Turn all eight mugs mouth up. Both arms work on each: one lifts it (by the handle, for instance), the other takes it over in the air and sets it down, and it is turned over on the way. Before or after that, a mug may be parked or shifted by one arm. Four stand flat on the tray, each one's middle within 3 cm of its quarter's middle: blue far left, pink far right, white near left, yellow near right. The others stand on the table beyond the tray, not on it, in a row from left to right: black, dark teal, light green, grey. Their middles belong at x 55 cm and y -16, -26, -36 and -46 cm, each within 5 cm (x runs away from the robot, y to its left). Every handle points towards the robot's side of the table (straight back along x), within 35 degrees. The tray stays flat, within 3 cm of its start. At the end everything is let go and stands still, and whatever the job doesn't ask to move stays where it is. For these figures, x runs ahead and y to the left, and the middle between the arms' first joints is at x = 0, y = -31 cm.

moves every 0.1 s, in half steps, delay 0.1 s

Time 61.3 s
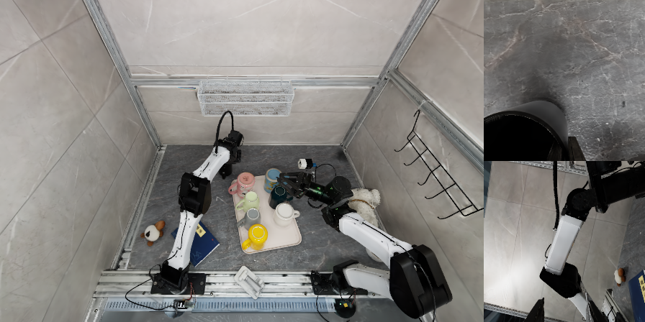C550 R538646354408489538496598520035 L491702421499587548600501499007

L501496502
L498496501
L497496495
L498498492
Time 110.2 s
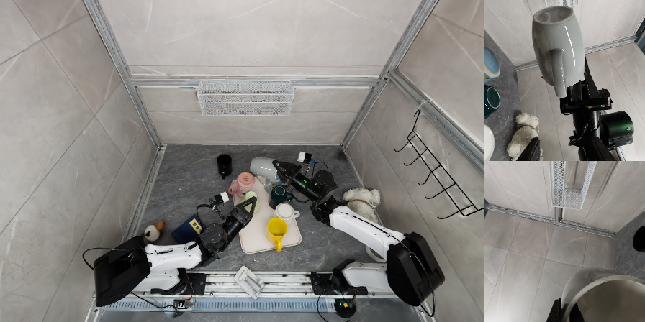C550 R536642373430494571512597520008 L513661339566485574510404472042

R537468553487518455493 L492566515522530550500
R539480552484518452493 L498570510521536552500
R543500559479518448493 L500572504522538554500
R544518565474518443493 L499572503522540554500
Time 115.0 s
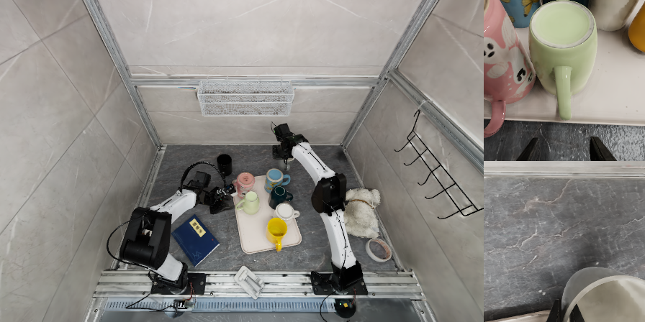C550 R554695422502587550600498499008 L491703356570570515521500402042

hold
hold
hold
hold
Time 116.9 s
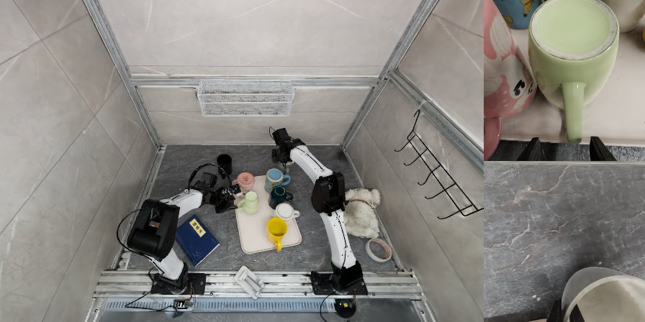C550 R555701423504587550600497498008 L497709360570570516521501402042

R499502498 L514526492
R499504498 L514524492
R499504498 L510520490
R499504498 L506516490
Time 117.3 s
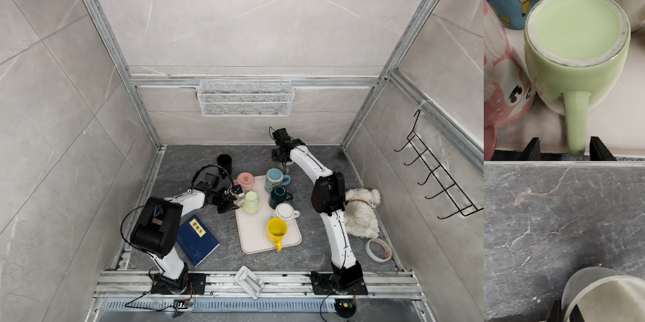C550 R555701423504586551600497498008 L499711360570570516522501402042

R499504498 L503512489
R498504496 L501512488
R498504496 L501514486
R498504496 L501514486
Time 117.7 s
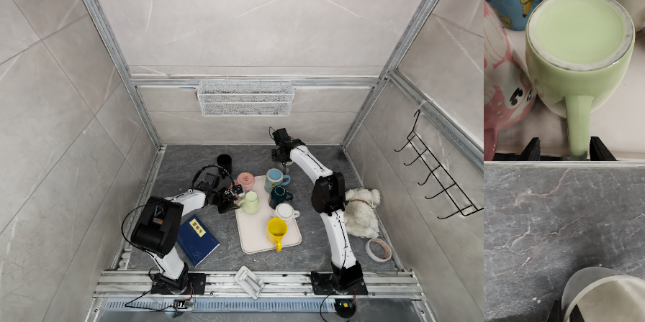C550 R555701423504586551600497498008 L499711360570569517522501402042

R501504497 L501510488
R498504496 L502504495
R498504496
R499504498
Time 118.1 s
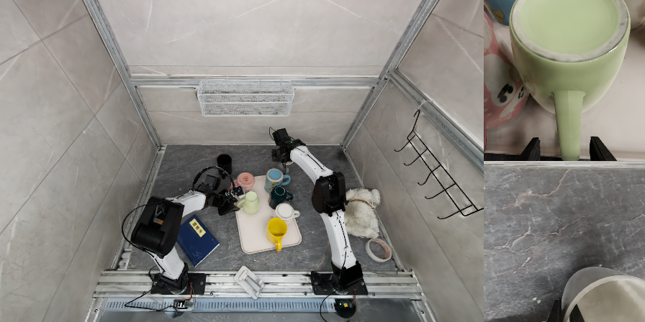C550 R555701423504586551600497499008 L499712359570570516522500402042

R499504498
R499504498
R501504497
R501504497497500504527 L500500500499500498460
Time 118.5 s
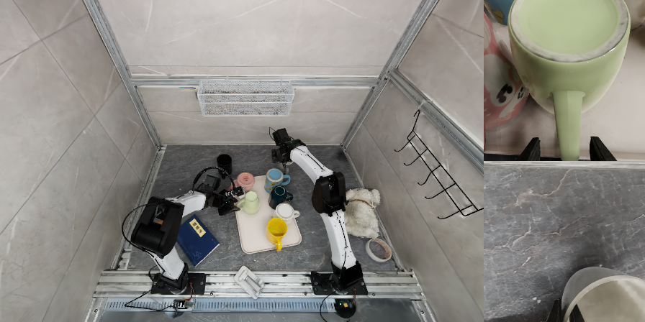C550 R554701423503586551600497499008 L499712359570570516522500402042

R501504497499500503527 L500500500499500498460
R501504497498502501521 L500500500499500498480
L498500501500500500488
R503492501 L498500501500500500488
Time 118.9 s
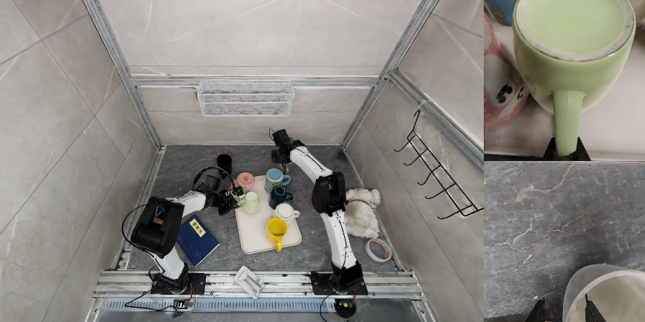C550 R554703423502586550600498500034 L499712359570570516522500403013

R503492501 L498500501500500500488
R503492501 L498492492
R503492501 L499482485
R503474496 L497468470498496496490
R501458493 L494452458498490496490
R503430485 L497432447497484490490
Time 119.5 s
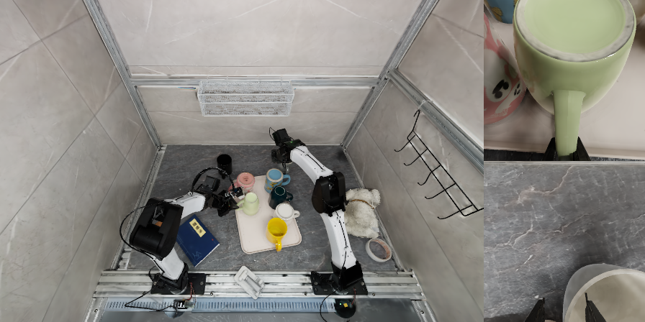C550 R554700423502586550600498499034 L498712355569571516525498403013

R504408478 L503414451499480485490
R503400471500500500500 L512406467502476478490
R502400465502502504500 L516408480503474476490
R502424461499502503500 L518422491501476477490
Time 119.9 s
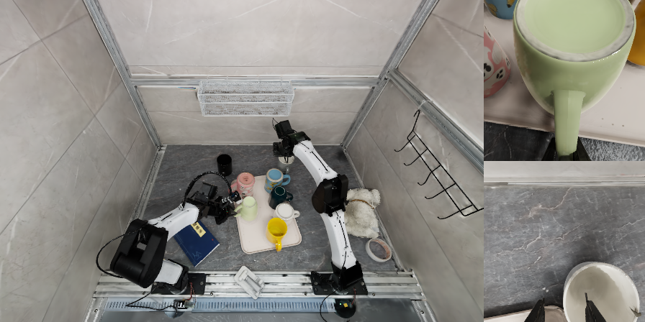C550 R554684422501584554600500498034 L497704346569569521535494406013

R498448462502502508500 L520428499499472473490
R494464472508502511500 L523426506499470469490
R490474476514502518500 L529420512502468465490
R483472489522502524500 L533410519504466461490
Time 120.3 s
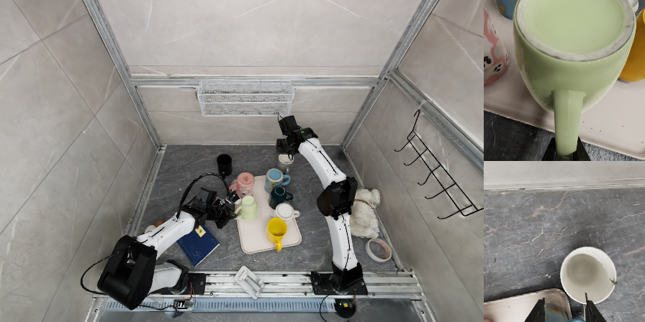C550 R556677415499584555600503496034 L498701341570567525547483413013

R477468499529502532500 L536404524507468458490
R474464502533502537500 L534400525508468455490
R476458502538502541500 L534396525507468453490
R475452500540502545500 L534394525508470451490
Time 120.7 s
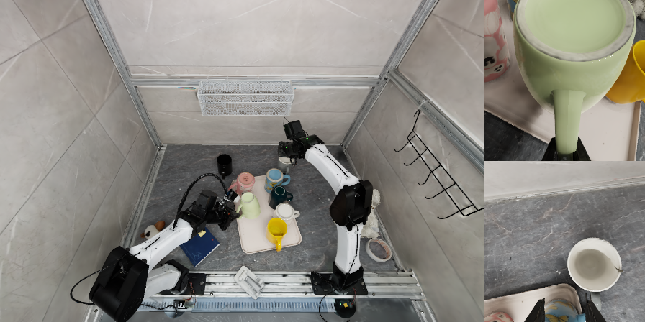C550 R554674411490577563598517495034 L500696340573560532558471424013

R475446495543500547500 L535388527509472450490
R476440493545500551500 L535386527509472450490
R478442484543498552500 L535382527510474447490
R478440480544496553500 L534378525511474444490
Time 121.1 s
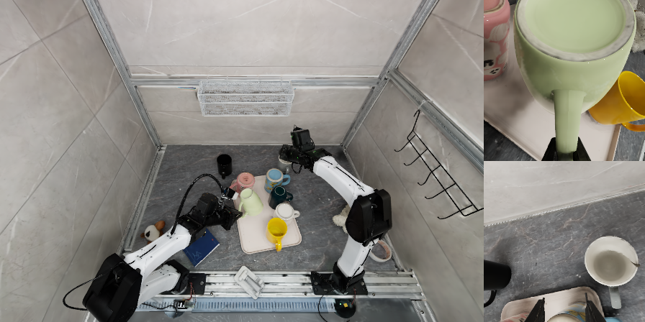C550 R553670405477562575593538497034 L504691340576552538562456435013

R478440471543494554500 L532376526511476444490
R479440464542492553500 L532370526510478442490
R478440455542490553500 L530364527512480442490
R481438447542490553500 L529362525511480440490
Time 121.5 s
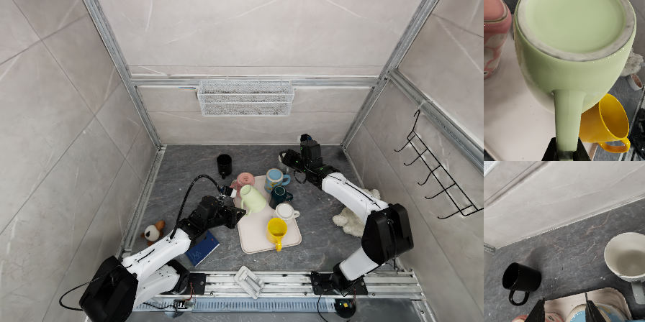C550 R552665397463543582581558506034 L507686340580543543560440447013

R481440438540488554500 L528360523513482439490
R480440429540486554500 L529358521513482439490
R482448453532488539500 L520370521518486449490
R481450447531486538500 L519370519518488449490
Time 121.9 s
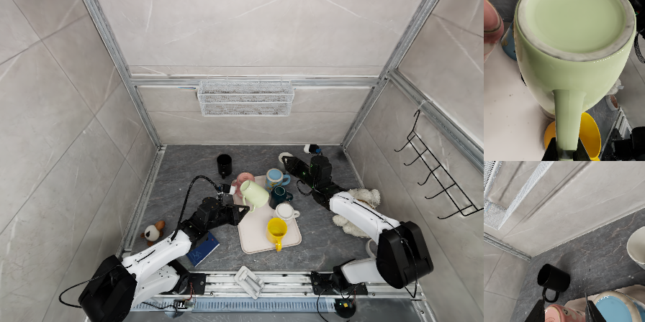C550 R552661387454522586566573517034 L511680341582533546553427457013

R478452437531484538500 L518370520516488449490
R482468437526484532500 L516376517518490452490
R483464430526482532500 L517374516517492450490
R485458424528482535500 L517374516515492451490
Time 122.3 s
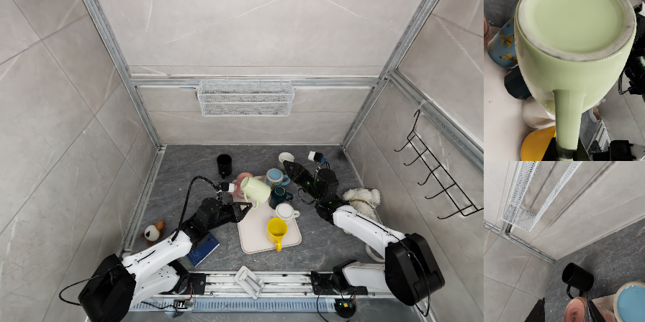C550 R550656379448505585553580528034 L513674341584524548545418463013

R485468424525482530500 L516378514516492453490
R485468420526482532500 L516372514517492450490
R487466416527482533500 L516364514517492448490
R488472418525482530500 L515364515518492449490
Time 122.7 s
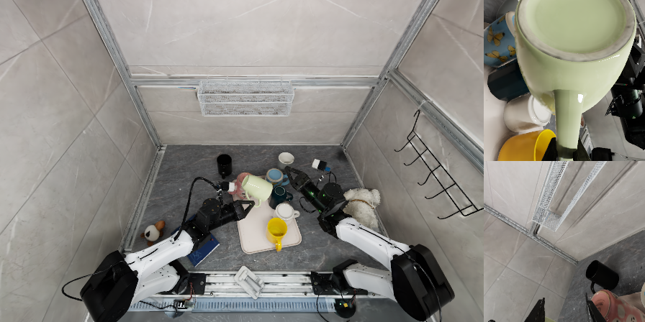C550 R549653367442489581538584539034 L515671342585518549536411471013

R490468413526480532500 L515360519517494448490
R490464417526480532500 L515358524517494448490
R491468419524480528500 L514356526519494447490
R494474442518486522500 L510358522525496453490
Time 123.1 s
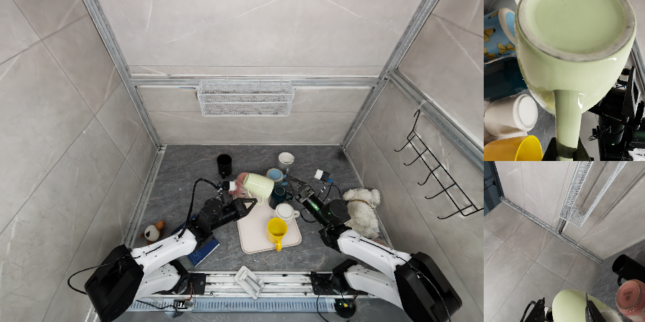C550 R547650355438473574522584549034 L518670344585514550527406480013

R488472473515492515500 L509356525528496455490
R480476492510494510500 L510360527529496457490
R473482505508496507500 L511364528530496459490
R476482510507498505500 L507368526531496461490
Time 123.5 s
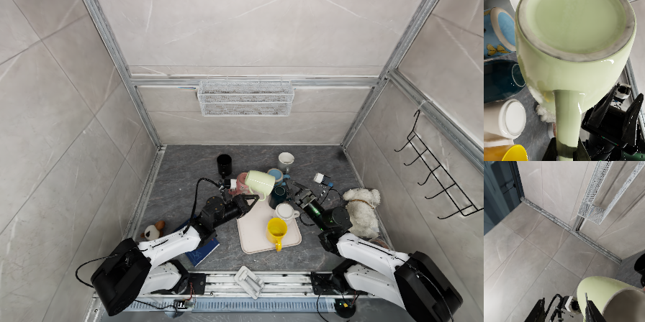C550 R544647352436467569515583554034 L520668346586509551520404483013

R481478508508498507500 L503370523532496463490
R485480506507500505500 L502368521533496464490
R485484506507500505500 L501368520533498464490
R485486506506500503500 L500370518533498464490
